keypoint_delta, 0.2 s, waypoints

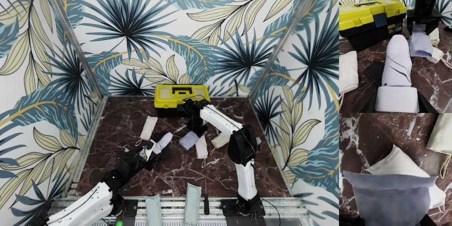R 165 785 471, 10 99 3, 70 -5 -71, 54. L -62 734 337, 58 39 72, 78 0 -63, 52. Camera 881, 1 78 62, 100 -1 0

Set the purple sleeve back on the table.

R443531461506496472468503555 L403517581422530545478530482
